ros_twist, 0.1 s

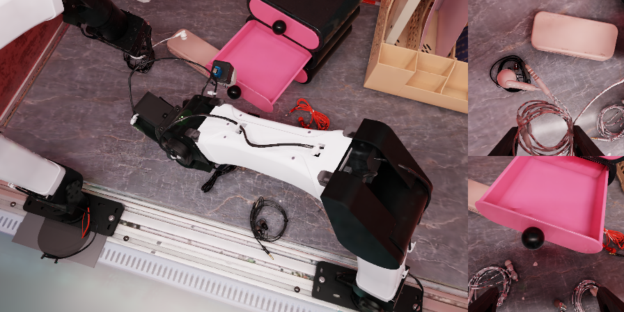R 239 34 119, 76 -12 -64, -5 -99 13, 89. L 332 263 146, 37 -10 -93, -22 -98 1, 48. Camera -89 -65 704, 39 11 -92, 27 -96 0

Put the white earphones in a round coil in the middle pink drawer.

right_twist: {linear: {x: -0.045, y: -0.041, z: -0.003}, angular: {x: -0.11, y: 0.18, z: 0.72}}
right_gripper: {position: 0.090}
left_twist: {linear: {x: 0.000, y: 0.000, z: 0.000}, angular: {x: 0.00, y: 0.00, z: 0.00}}
left_gripper: {position: 0.031}
